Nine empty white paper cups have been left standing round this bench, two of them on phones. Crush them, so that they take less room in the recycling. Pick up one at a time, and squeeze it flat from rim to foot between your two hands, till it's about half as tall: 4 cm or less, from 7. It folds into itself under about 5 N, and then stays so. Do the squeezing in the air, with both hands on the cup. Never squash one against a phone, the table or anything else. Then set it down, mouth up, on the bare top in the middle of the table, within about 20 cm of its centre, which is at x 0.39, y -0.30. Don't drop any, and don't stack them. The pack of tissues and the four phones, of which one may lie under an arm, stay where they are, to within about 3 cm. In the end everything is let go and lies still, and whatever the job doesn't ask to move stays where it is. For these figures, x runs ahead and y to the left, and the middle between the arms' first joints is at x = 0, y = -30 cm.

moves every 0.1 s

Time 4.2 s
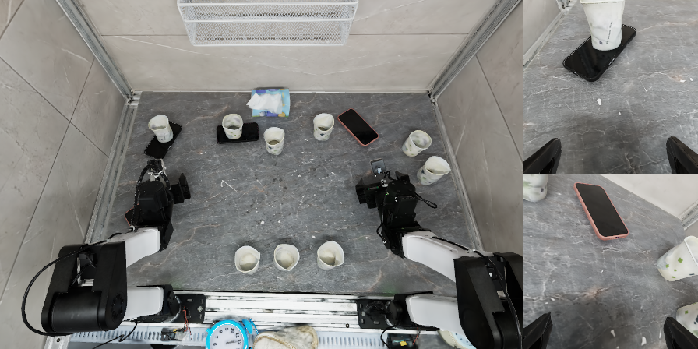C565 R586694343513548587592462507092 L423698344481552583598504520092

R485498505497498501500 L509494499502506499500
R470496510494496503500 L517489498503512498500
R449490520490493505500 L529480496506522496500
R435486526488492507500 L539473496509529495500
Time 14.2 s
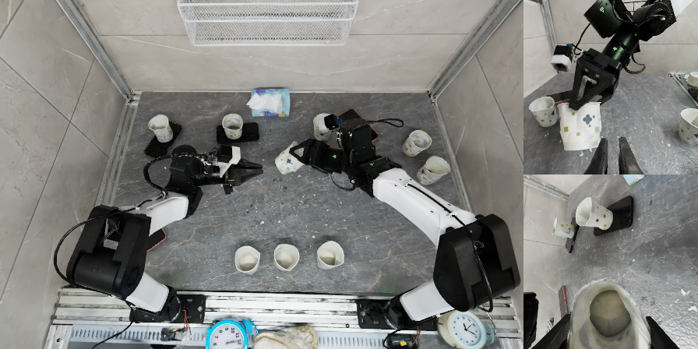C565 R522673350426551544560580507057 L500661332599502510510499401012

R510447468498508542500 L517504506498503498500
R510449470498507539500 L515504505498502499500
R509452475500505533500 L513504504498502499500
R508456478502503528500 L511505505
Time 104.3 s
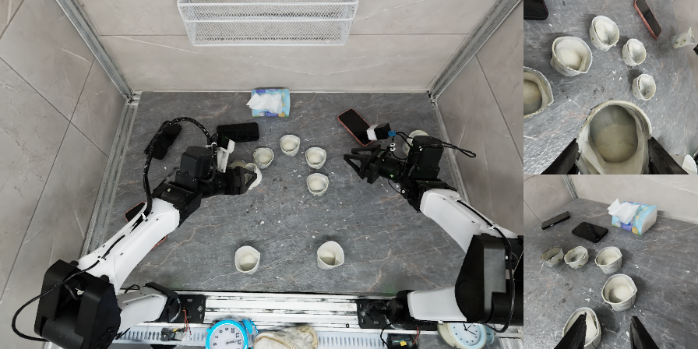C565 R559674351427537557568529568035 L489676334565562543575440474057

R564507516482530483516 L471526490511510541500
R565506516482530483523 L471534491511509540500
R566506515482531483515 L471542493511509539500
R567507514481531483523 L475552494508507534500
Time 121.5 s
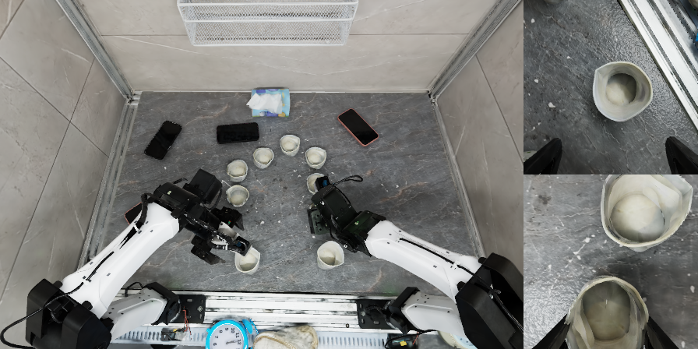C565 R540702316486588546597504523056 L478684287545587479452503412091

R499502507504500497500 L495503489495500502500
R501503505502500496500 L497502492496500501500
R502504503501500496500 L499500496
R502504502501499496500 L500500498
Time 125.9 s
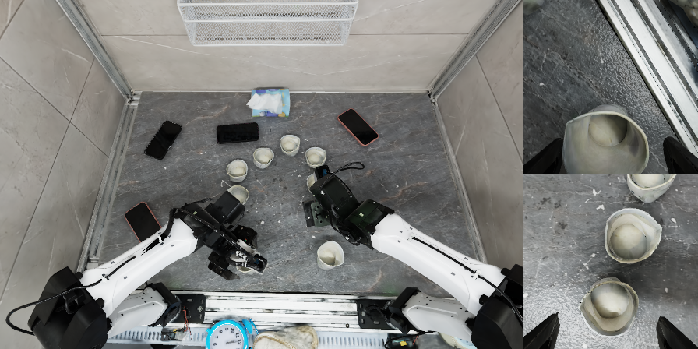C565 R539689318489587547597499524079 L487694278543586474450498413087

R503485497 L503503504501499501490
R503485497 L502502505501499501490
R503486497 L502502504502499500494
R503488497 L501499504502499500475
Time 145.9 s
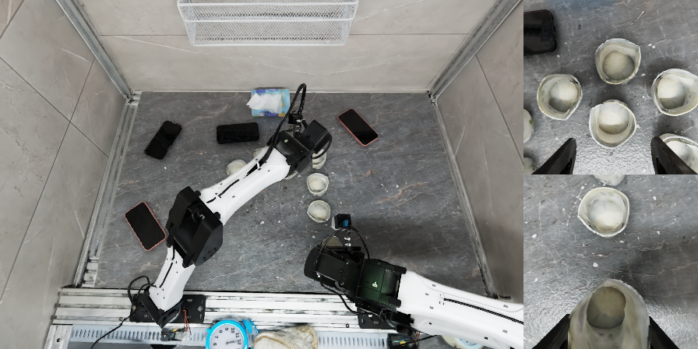C565 R542685288494585552599510497056 L517683352500587550600502496063

R492457523496497525500 L484462484516525484483
R486465528495494529500 L491464493520528479488
R478477533494490532500 L497472499522531478483
R468480535496487536500 L501476499522533478489
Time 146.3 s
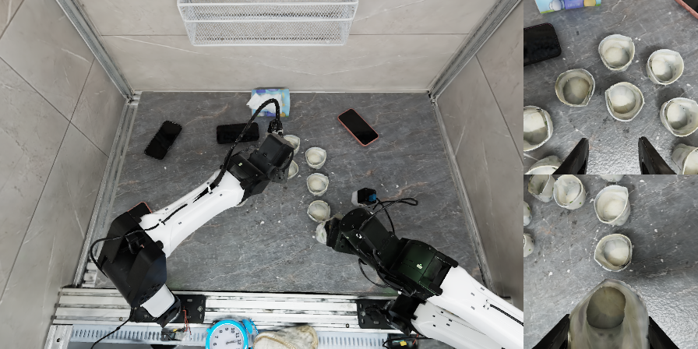C565 R545674300475581553593536489056 L507677345525579556596489473042

R460479537498485540500 L504474497523534478484
R457478538499484542500 L505469495525535477489
R456479538500484543500 L504465492526536476483
R457477538501484544500 L504463490527536476489
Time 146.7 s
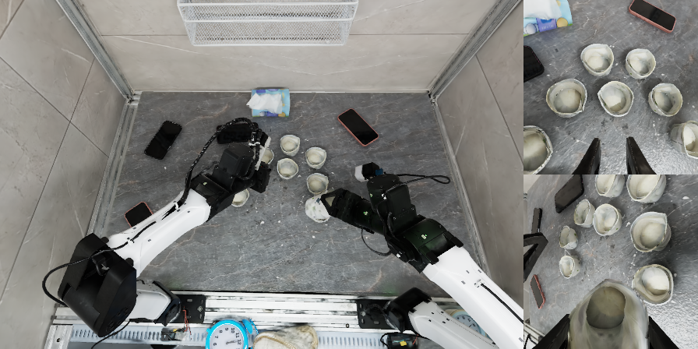C565 R540669316448568551575565490056 L502676342553564556582479447021

R458472538503485545500 L502462487527537477488
R460467539503487547500 L502462483528537477493
R463465536504488544500 L503462481528538477500
R467464533504488541500 L505463478528539477500
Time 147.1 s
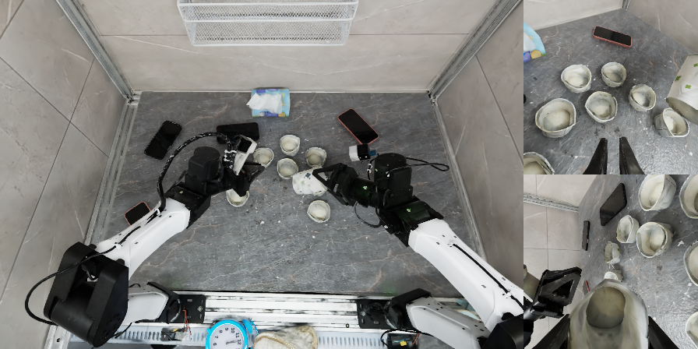C565 R533666331425544550546588492056 L498671339578542547560475424012

R472465524505489535500 L512464479529539478500
R478467518505490530500 L517469480528539479500
R483471507506491522500 L522478482525536481500
R488477499505492515500 L523481483523533482500
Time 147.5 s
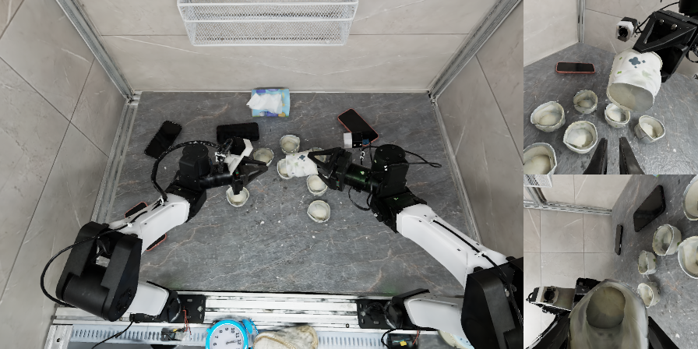C565 R529661339416524549524597494056 L502666336595518527530481406012

R491483494504492509500 L521479486522528484500
R493490492503493506500 L518476489520523486500
R494494492502493504500 L511475491517517490500
R494495492502494504500 L507479490513512493500
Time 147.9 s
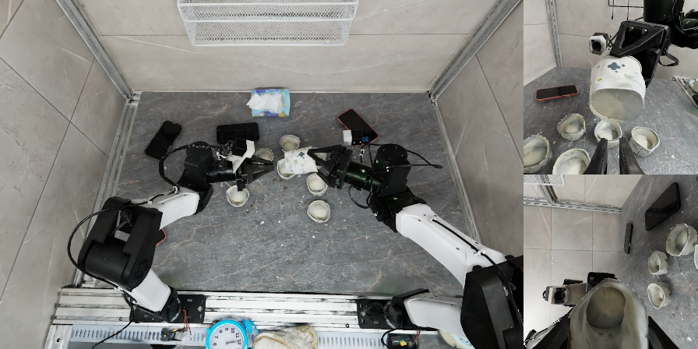C565 R528657339414519547520598497056 L506663336599505512513491401012

R495498493502495503500 L504486490509509496500
R497500495501496502500 L503492492506507497500
R498503496 L503495494504506498500
R499504498 L503496495504505498500
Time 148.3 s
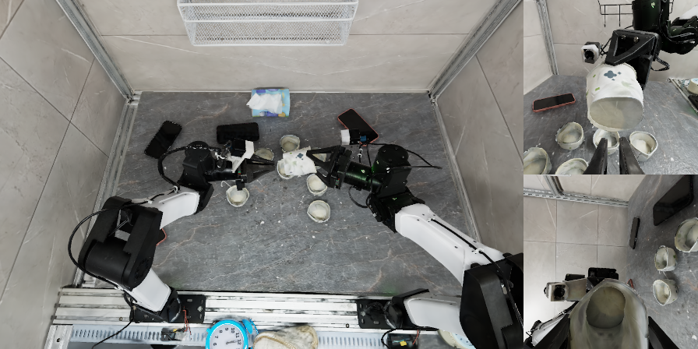C565 R527656338412516544517599499056 L507661334600502509509495401012

R500503499 L502498496503504499500
R501503500 L501500497
hold
hold
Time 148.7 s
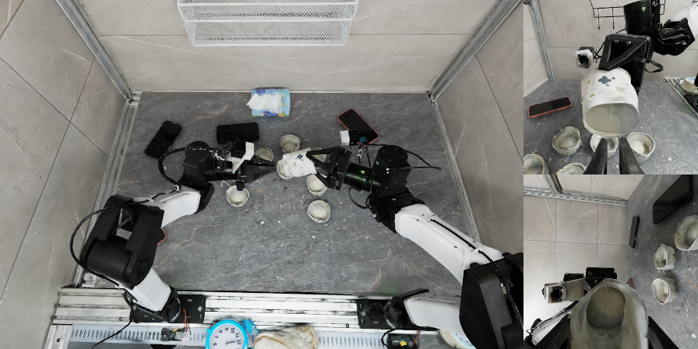C565 R527657337411516543517599499056 L507660333600500505505497400012

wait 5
R498501500 L502499498
R497501500 L503497496
R493502500 L507496496
R491503500 L508495498
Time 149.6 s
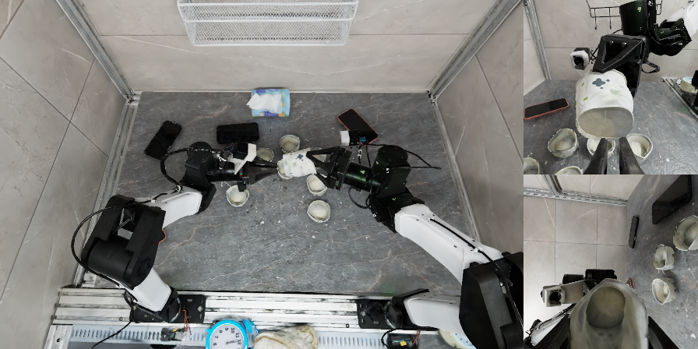C565 R527658338411516544517598499056 L509660332600500503503497400012

R488503499 L509493501
R486502499 L509491503
R487501499 L510492504
R486501499 L511493503
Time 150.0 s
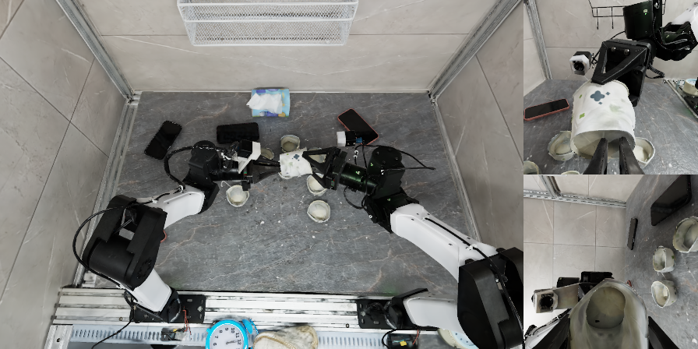C565 R525658339413516546518598499056 L511659333600501505505496400012

R483502497 L514493501
R479503494 L517492499
R477503492500497500500 L518493498
R477503491499496500500 L518493498
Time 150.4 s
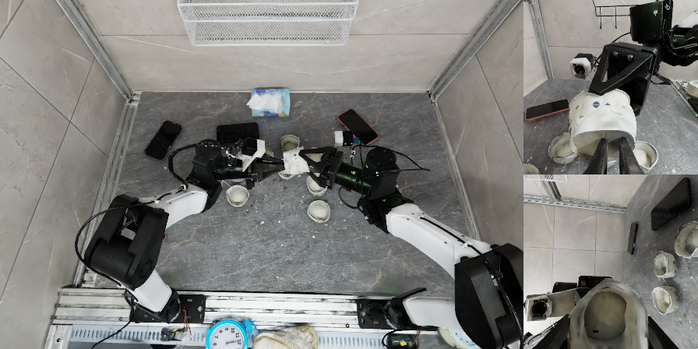C565 R523659340414516548518598499056 L513659334600502507507496400012

R480503491499496500500 L516493497
R480502491499496500500 L515492497
R479502491499496500500 L515492497
R479501490499495500500 L515491497
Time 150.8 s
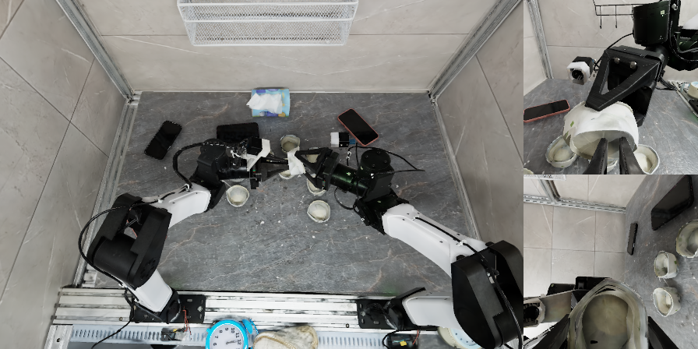C565 R520660340415516549518598499056 L516659334600502507507495400012

R482501491499495500500 L513492497
R483500490499494501500 L511491496503501499500
R482499488499493501500 L510491495503502499500
R482499488499493501500 L510490494503502499500
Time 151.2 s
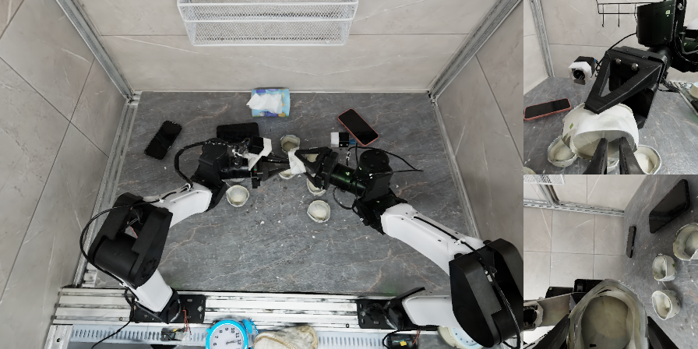C565 R520660340416517551518598498056 L517659335600503508508494401012

R482498487500493501500 L510490494503502498500
R482498487500492501500 L510490494504502498500
R482498486500492501500 L510490493504503498500
R482498486500492501500 L510490493504503498500
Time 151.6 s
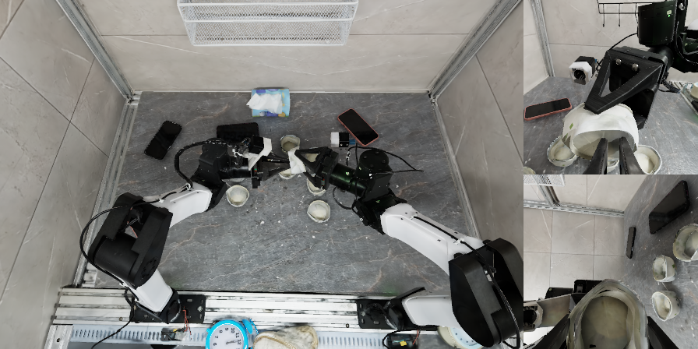C565 R520660341416516551518598498056 L517660335600503508509494401012

R488498489499492500500 L499494494504503498500
R495498493499492500500 L489497495504503498500
R501498496500492501500 L480501496504503498500
R507498500500493500500 L471505498503502499500
R504504499502493491500 L458510497499493503500
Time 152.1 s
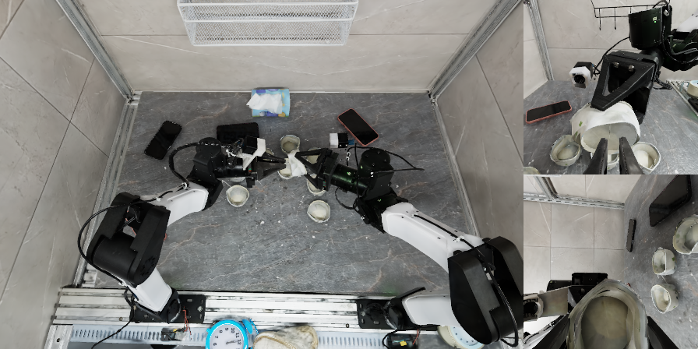C565 R520661339413517547517598497056 L514659335600501506506497400012

R501508497505494482500 L449511494495484507500
R495511492508492474500 L441506489494477511500
R494514489510491468500 L436500491494471513500
R495515487511492464500 L433505495492467515516
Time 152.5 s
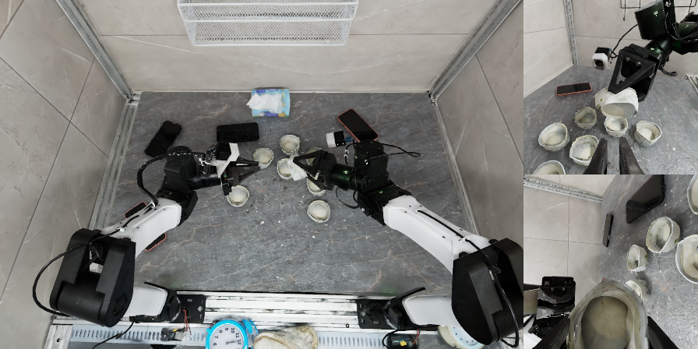C565 R521668339417536542541591502056 L494658333595509528529495404015

R498516487512492462500 L432519497487465516516
R501517487512493461500 L432528497483465517529
R503518487512493461500 L431532495482464517520
R504519488511493460500 L430532493482464517530
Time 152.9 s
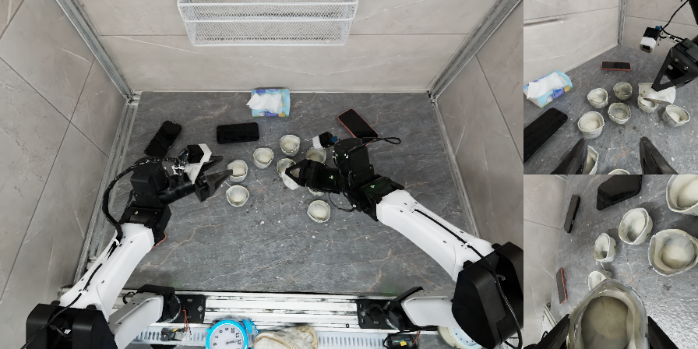C565 R518674335431560540569571514056 L474657334578524558560495421051

R505520490511494460500 L430532490481464516520
R506523492511494459500 L433532490482467515530
R508528493510495459500 L437530490483469514520
R510537494509495460500 L447526491486475512516
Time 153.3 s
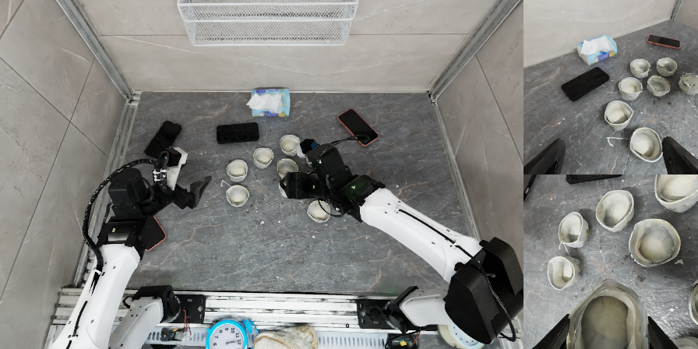C565 R517682331453578541588540525056 L455663333552542574583495445086

R511543496510496461500 L456518491489479510507
R511546499509497467500 L470510494493486507500
R509545501508498473500 L482503496497492505500
R509535504507499481500 L490499498500496504500
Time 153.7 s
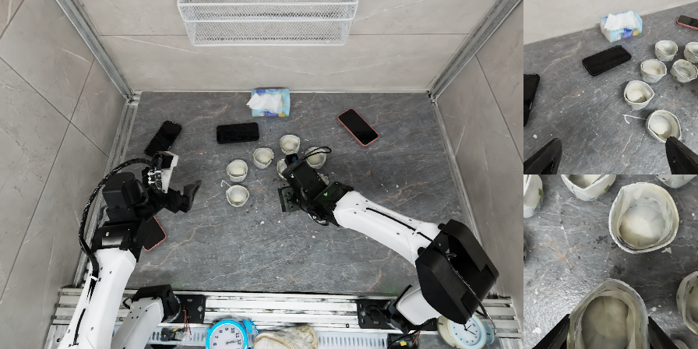C565 R518698329476587542594511531056 L448668331540552576590496456091

R508528504506499487500 L492497498501497503500
R505515504505500492500 L493495499501497502500
R502504503505500495500 L494495499502497502500
R500499502504500497500 L495495500502498502500
